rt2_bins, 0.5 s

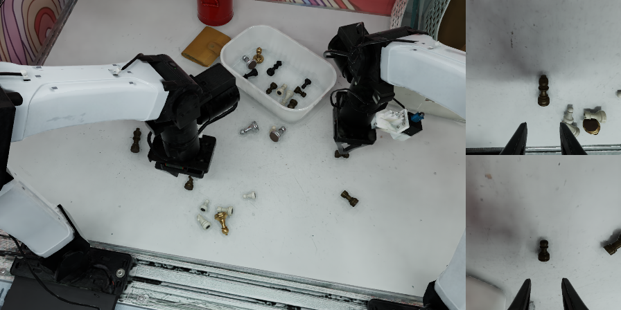R 310 -142 60, -1 0 -100, -100 -7 1, 31. L 189 139 66, -1 0 -100, -5 -100 0, 35. Camera -121 3 717, 48 8 -87, 17 -98 1

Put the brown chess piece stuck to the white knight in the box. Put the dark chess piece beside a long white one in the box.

0 128 128 128 128 128 128 165 128 128 126 128 128 128 151
